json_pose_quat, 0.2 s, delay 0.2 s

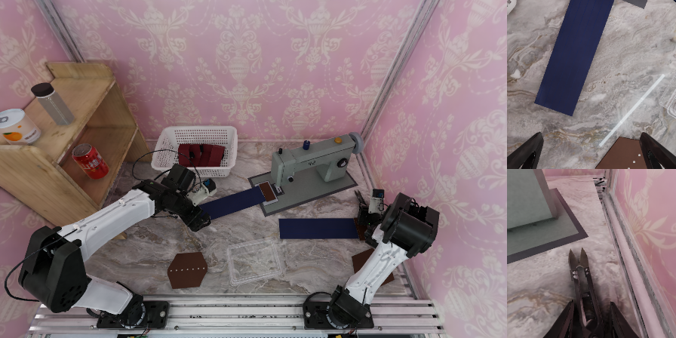R 378 -505 12, 88 -8 -48, -10 -100 0, 36. L 281 131 131, 26 -31 -91, -75 -66 1, 95. Camera -128 -55 867, 63 0 -77, 0 -100 0
{"right": {"position": [0.378, -0.505, 0.012], "rotation": [0.024, 0.858, -0.041, 0.511], "gripper": 0.036}, "left": {"position": [0.281, 0.131, 0.131], "rotation": [0.088, 0.892, -0.402, 0.187], "gripper": 0.095}}

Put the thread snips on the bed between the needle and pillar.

{"right": {"position": [0.376, -0.503, 0.010], "rotation": [0.018, 0.861, -0.040, 0.507], "gripper": 0.022}}
